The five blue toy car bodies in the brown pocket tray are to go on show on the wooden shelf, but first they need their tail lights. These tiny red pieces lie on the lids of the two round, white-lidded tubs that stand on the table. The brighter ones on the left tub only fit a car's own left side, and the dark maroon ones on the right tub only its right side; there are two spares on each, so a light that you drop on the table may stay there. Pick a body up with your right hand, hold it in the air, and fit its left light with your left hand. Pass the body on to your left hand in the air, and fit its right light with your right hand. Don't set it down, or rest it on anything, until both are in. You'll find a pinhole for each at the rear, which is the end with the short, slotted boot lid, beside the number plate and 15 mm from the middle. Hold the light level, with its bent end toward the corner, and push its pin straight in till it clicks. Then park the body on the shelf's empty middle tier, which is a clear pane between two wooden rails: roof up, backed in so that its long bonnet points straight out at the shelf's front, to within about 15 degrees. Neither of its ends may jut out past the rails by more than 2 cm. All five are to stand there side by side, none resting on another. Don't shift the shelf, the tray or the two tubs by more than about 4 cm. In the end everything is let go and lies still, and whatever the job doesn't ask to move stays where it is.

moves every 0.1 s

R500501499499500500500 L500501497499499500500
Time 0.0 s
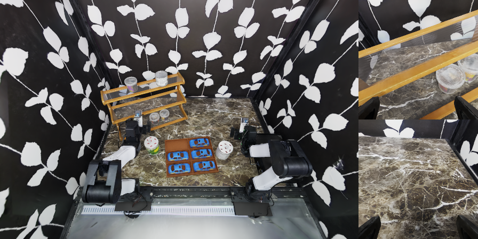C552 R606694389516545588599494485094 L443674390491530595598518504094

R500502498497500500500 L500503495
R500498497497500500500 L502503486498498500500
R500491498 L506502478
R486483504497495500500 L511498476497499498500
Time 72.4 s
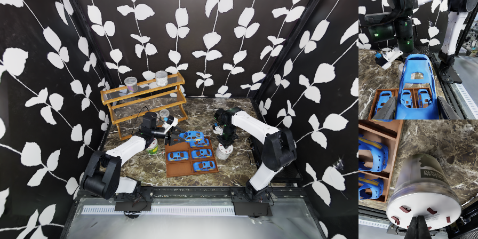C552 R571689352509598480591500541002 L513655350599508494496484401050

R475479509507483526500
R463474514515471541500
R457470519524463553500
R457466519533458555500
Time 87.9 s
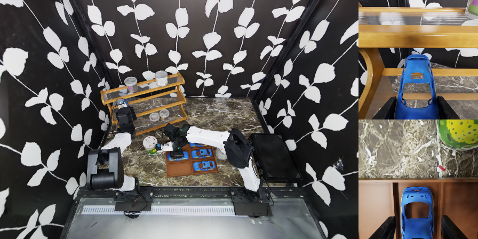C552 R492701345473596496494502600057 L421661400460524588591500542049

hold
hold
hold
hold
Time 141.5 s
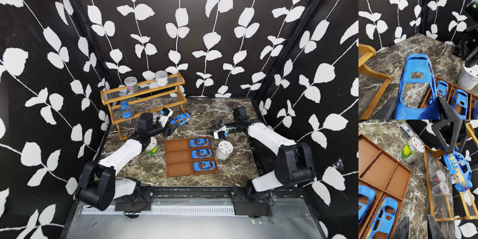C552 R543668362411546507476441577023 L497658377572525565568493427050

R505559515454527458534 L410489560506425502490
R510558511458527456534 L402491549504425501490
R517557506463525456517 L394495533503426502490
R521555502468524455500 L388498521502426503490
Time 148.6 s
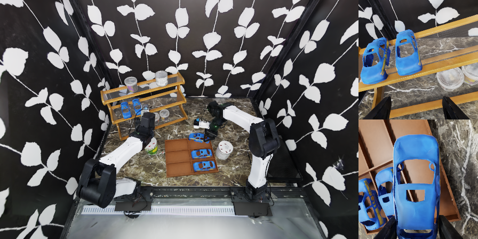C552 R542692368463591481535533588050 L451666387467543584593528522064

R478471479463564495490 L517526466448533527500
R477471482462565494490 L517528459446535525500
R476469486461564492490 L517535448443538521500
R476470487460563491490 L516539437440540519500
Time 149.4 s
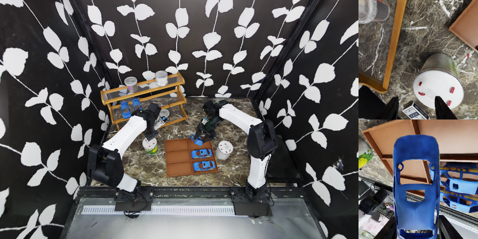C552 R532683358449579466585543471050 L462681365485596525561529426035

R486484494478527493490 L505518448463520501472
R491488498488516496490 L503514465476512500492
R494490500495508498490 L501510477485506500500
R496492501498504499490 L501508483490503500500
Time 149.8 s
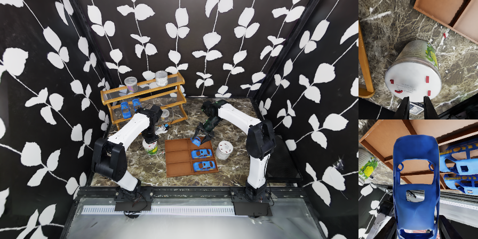C552 R531682357446576463581533451050 L463685358487599508552514415017

R497492501 L500506485491502500500
R497493502 L499506485492502501500
R497493502 L499506485492502501500
R498494502 L499506485492501501500
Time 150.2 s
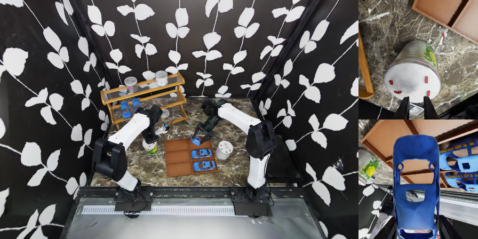C552 R530680357446576464580532449050 L463685358487599508551513415017

R499497501 L499506485492501501500
L499506486493501501500
L499504490494501501500
L499502494497500500500
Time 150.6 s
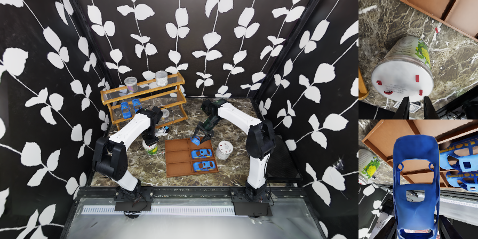C552 R530680357446576464580533449050 L463687355486599502550508414017

L500500498
hold
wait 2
L499502499498500501500
L499505497496499501500
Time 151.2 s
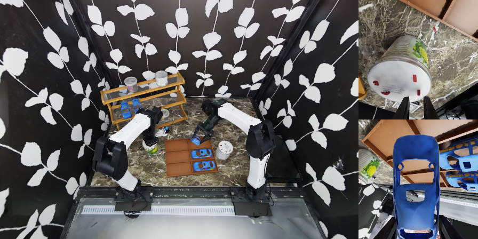C552 R530680357446576464580533449050 L463687354486599500550507414017

L499509497495499502500
L499511497494499502500
L499510498495499502500
L499508499496499502500
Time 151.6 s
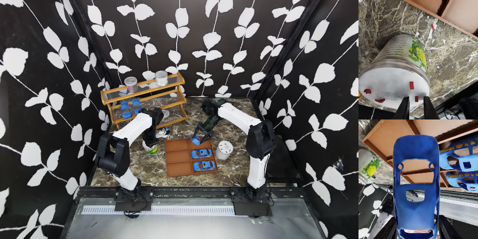C552 R530680357446576464580533449050 L463690354485599495550503413017

L499505499
L500502499
hold
hold
hold
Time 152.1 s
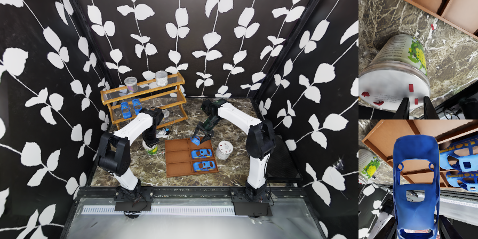C552 R530680357446576464580533449050 L463691354484599494550503414017

hold
hold
hold
hold
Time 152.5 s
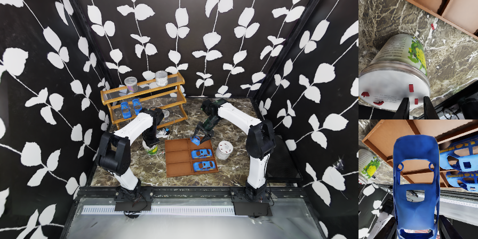C552 R530680357446576464580533449050 L463691354484598494551503414017

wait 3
L500500500500500499500
L500500500500500499495
L500500500500500499495
L500500500500500499495
L501501500500500499495
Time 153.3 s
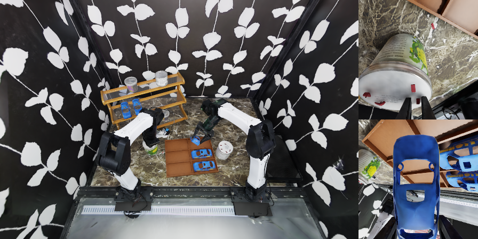C552 R530680357446576464580533449050 L463691354483598493551503414010

L501501500500500499495
L501501500500500499495
L501501500500500499495
hold
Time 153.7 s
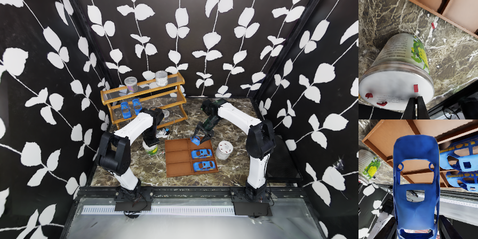C552 R530680357446576464580533450050 L463691353483598493551503414002

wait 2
L501497500502500498507
L502493500504501497500
L501490498503501498500
L500488496502500498500
L504480501504505499500
L508472506507510500500
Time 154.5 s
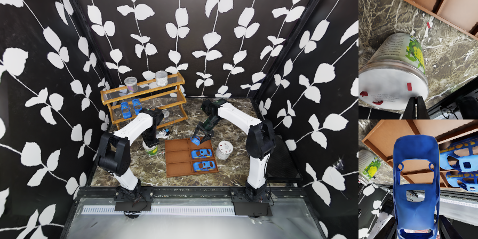C552 R530680357446576464580533450050 L464690352485598492550500413002

L529462511514527500500
L548456515520541499500
L568451511527553501500
L578448510532558503500
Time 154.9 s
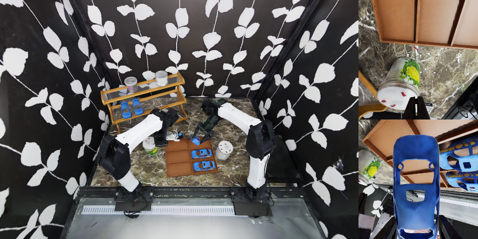C552 R530680357446576464580533450050 L483682351487599510508511401002

L587448509537555502500
L591447509540550500500
L587448508540539496500
L584450508538531493500
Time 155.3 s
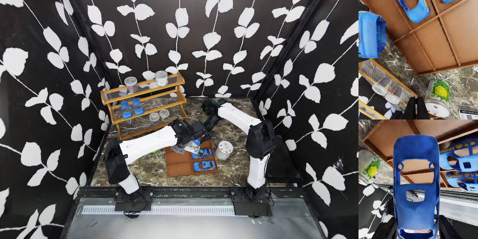C552 R530680357446576464580533450050 L512671345502591542455538419002

L569465511530522492500
L556478512523516491500
L532487518516507493500
L516493523512502494500
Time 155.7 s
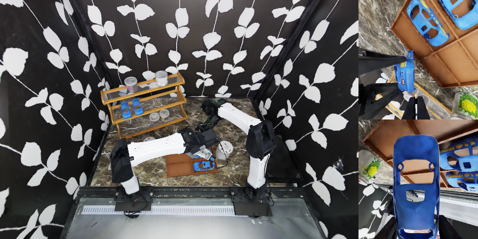C552 R530680357446576464580533450049 L527670344514584553443551435002

L506494521510499496500
L504492519508498496500
L505487516508498495500
L505485514508498495500
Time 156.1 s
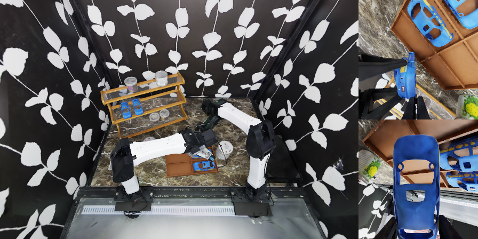C552 R530680357446576464580533450049 L527672346514583554442551437002

L504485512508498495500
L503485511507498496500
L503484511507498496500
L503484511507498496500
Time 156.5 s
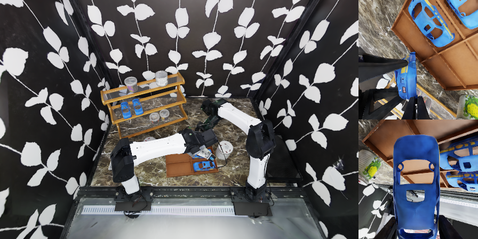C552 R530680357446576464580533450049 L527672347514582555442552437002

L503484510506498496500
L503486508505498496500
L503488505504499496500
L503488504503499496500
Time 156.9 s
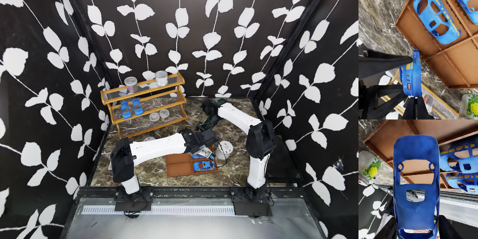C552 R530680358446577465580533450049 L527671349514580558443554438002

R500499498 L503489503502500496500
R500498498 L503490502502500496500
R500499498 L501494500
R500499498 L499499498
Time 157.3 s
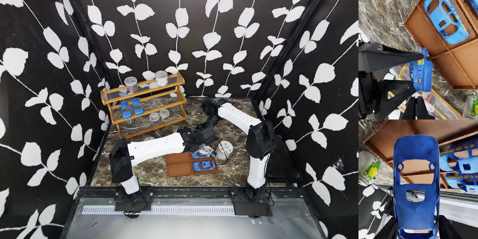C552 R530680358446577465580533450049 L528668350517578561446559440002

R500499498 L499503497
R499499498 L499504497
L499504497
L499504497
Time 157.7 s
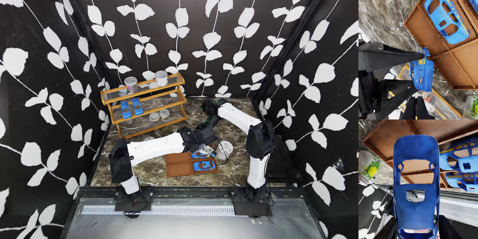C552 R530680357446576464580533450049 L528668350517578561446559440002

L499504497
L498504498
L498504498
L498504498
L499504498
R500500501501500500490 L498504497498500501500
R500500502502500501490 L498504497
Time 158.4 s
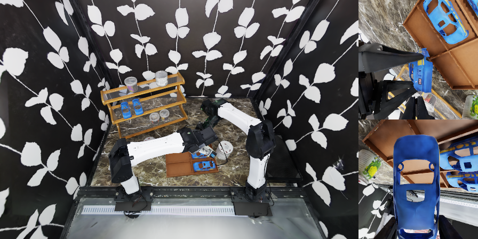C552 R530680357446576464580533450049 L528668350517578560446558439002

R500500502 L498504498
L499503499
R499498499500500501490 L499503499499499500500
R499496497499500502490 L499504499
R499494493498499503490 L499505499498498500500
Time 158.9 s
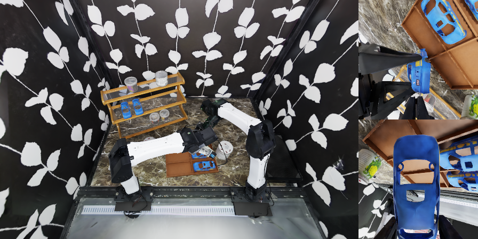C552 R529680357445576464580533450049 L528669349516579559445557439002

R500492490497499503490 L500505499
R500491488496498503490 L500505499
R501491487495498503490 L501505499498499500500
R501493488496498502490 L501505500
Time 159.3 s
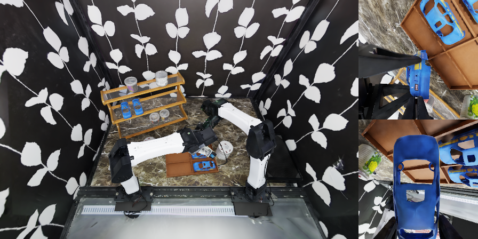C552 R529678355444573461579534449049 L528669349516579559446557438002

R500492489496499502490 L501506499
R502496493499499500490 L502506499498498500500
R503497495500499499490 L503506500498498499500
R503497495 L503506500
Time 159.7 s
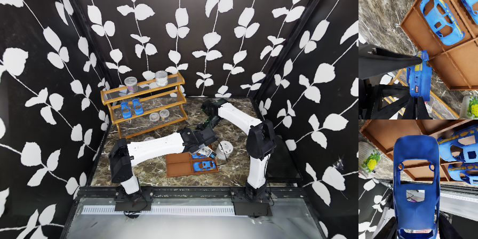C552 R529678354444573460580533449049 L528669349516579559446557438002

R503497495 L503506500
R503497495 L503506500
R503497495 L503506500
R503497495 L502505500
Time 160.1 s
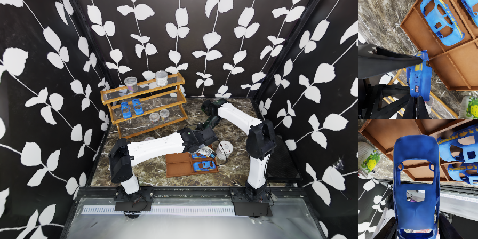C552 R529678354445573460580533449049 L528669349517579558447557437002

R503497495 L502505500
R502497496 L502505500
R501497496 L501504500
R500497497 L500503500
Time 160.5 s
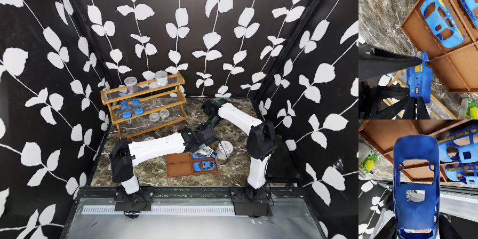C552 R530678354446574461581532450049 L528670349517580558448557437002

R499497497 L499502500
R499496497
R499496497
R499496498
R499497498 L499502500
R499497498 L499502500
R499497498 L499502500
R499497498 L499502500
R499497498 L499502500
R499497498 L499502500
R499497498 L499502500
R499498498
R499498498
R499498498
R499498499
R500498499 L499502499499500501514
R501499499500500499490 L500502499499500500511
R501500501 L499503499499500501506
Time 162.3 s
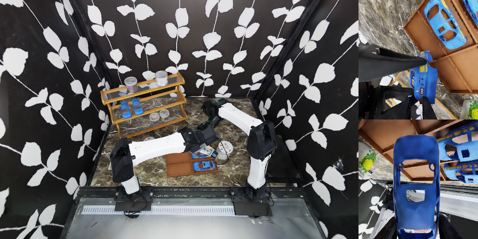C552 R530678353446574460581532450049 L530669349518579558449558437013

R501502504502501498490 L497505498
R501505508504501497490 L497504498
R501508513506502497490 L497502498
R501508513506502497490 L497502499500500501504
R500508514506502497490 L496501499
R500508514506502497490 L496501499
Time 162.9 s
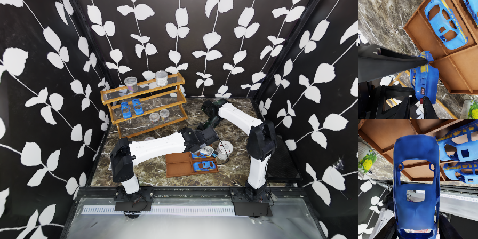C552 R531678353447574460581531450049 L530669350518579559449558437016

R500508514506502497490 L495501498
R500508514506502497490 L495502498
R500508514506502497490 L495502498
R500508514506502497490 L495501498
R500507514506502498490 L495502498
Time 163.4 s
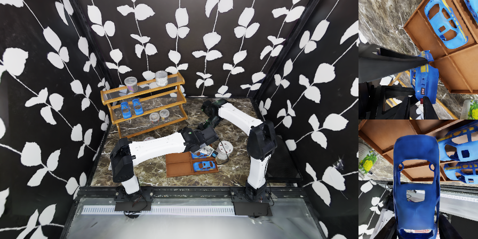C552 R530678354447575461581531450049 L529669350518579559449558437016

R500507513506501498490 L496501498
R501506512505501498490 L497500497
R502505510504501499490 L498499496
R502505508504500499490 L499499496
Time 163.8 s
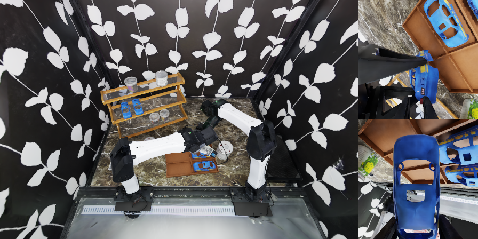C552 R530679354447576462581531450049 L529670350517579559449558437016

R502504508503500499490 L499498497
R502504507 L499498497
R503504506 L499498497
R503504506 L499498497
R502504505 L499498497
R502504505 L499498497
R502503505 L499498497
R502503505 L499498497
R502503505 L499498497
R501503504 L499499497
R501503504 L499499497
R501503504 L498499497
R501503504 L498499497
R501503504 L498499497
R500502498 L502496502
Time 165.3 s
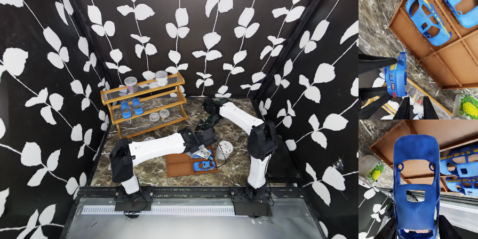C552 R531679360447579470580535451049 L525673346512584553443550434016

R496502485494498500490 L511489511506498494500
R495502483493497500490 L513487514507498493500
R496502483493498500490 L513487513507498493500
R498502486494498500490 L512488513506498493500
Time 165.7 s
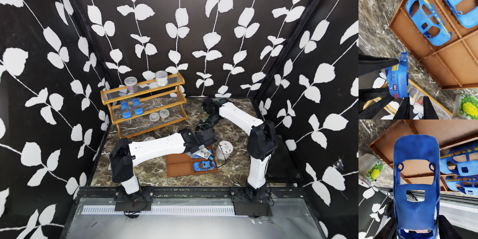C552 R530679359447579468580534451049 L526672347513583554444551435016

R500503490495499500490 L510489511505498494500
R501502494496500500490 L508492508504499495500
R500502496 L505495505502499497500
R500502498 L502499502
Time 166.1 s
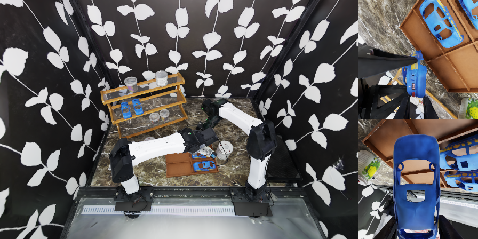C552 R531679357447577465581532450049 L528670349517580558447557437016

hold
hold
L499502500
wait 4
L497500497499500502500
L494499495499499503500
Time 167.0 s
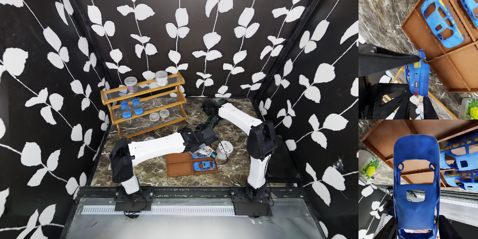C552 R531680356447577464581532450049 L528669349517580558448557437016

R500500502 L492494490498499503500
R500500502502499500490 L490489484498499504500
R502499504512489504490 L490487480489503499500
R504499507523480508490 L491487475480507494500
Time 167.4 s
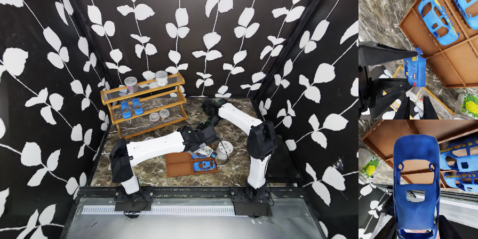C552 R530680357447577465582535455049 L527666346516582554448554434016

R509497509534470510490 L485492480470509487500
R512491509543463512490 L480496486464509482500
R512481509551457513490 L479498490462508477500
R511477508555453513490 L482501488462509473500
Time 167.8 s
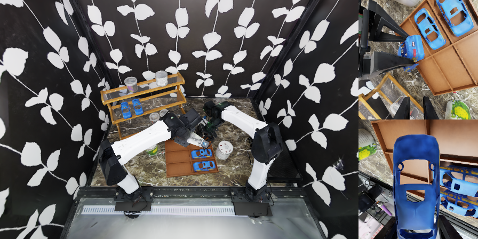C552 R533680357449582474585553499049 L518662350533589530458542420016

R508478506556450511490 L487502484463510468500
R505480504556448508490 L490499483464510464500
R503480505557447506490 L493489484467509458540
R502479506558447504490 L495478486470507453540
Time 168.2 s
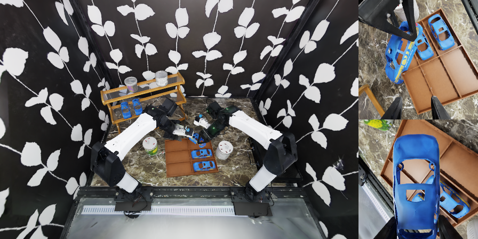C552 R534675354451586488564545563049 L509663353560580503472525407046

R502477506557449503490 L492471496476502449538
R501475505556451502490 L490466505482497448518
R501478504545463501490 L505479506488495458509
R500480503534474501490 L521491503492496468500
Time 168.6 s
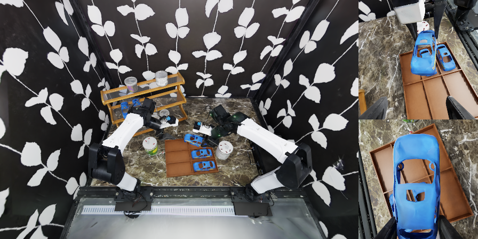C552 R534670349450587503525511596049 L503660358586551501491516402073

R499484507522486501490 L538497494495500478500
R499488509515493502490 L542498491497502485500
R499489509510498502490 L540496489499503488500
R499489508508500502490 L534497487499503491500
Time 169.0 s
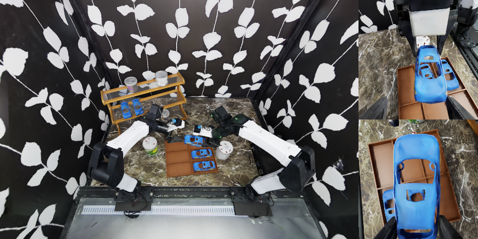C552 R534670349450586506516502599049 L514662357591541499493513401073

R498488508508501503490 L526499488499503493500
R498488508507501503490 L520501489499502495500
R498489506506501503490 L514502491499502496500
R499492504504500502490 L509503492498502498500
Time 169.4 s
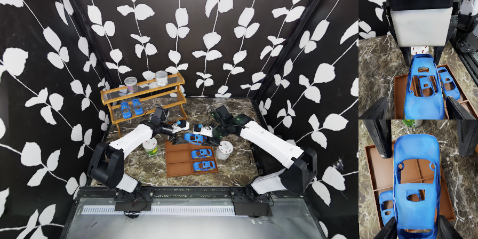C552 R534667350448585511516497599049 L520662355593537498492513401073

R499496503 L506502493
R499499502 L504503493
L503503493
L503503493
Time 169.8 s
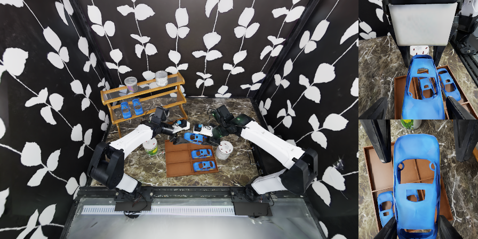C552 R534667351448584512516496599049 L520662355593537498493513401073

L503503492
L502503493
L501503494
L500501496
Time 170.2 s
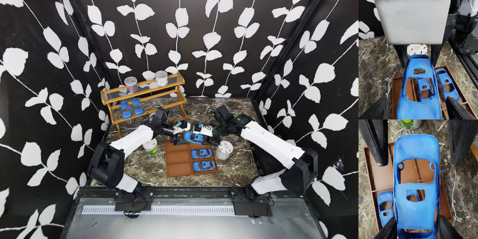C552 R534667351448584512516496599049 L521663354593537497492512401073

L500500497
L500499498
L500499498
L500499498
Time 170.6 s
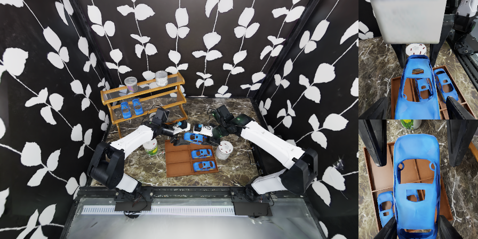C552 R534667351448584512516496599049 L521663353593536496491512401073

hold
hold
hold
hold
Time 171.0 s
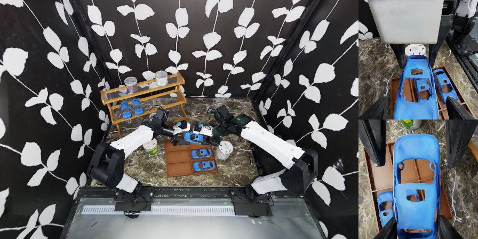C552 R534667351448584512516496599049 L521663353593536495491511401073

L500499500501500500460
L500499500501500500460
L500499500501500500460
L500499500501500500460
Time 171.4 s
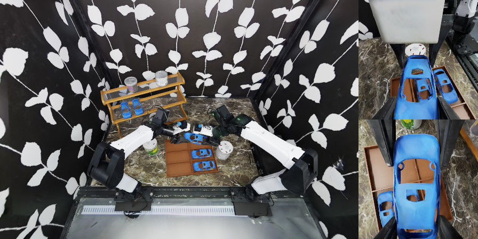C552 R534666351448584512516496599049 L521663353593536496491512401050

L500499500501500500460
L500499500501500500460
R500500500500501500517
R500500500500501500517
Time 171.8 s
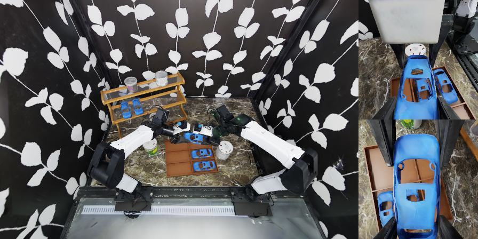C552 R534666351448584512516496599057 L521663353593536496491511401050

R500500500500501500515
hold
R501502499
R501502499
R504501496499500499500
R506500494498499498500
R512495491497499498500
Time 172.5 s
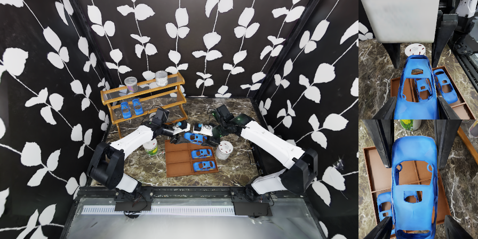C552 R534666351448584512516496599065 L521663353593536495491512401050

R518490488497498497500
R528481486496500496500 L501497501499500498490
R537474485496501495500 L502494500498500496490
R553487496494514485500 L497488494491501489490
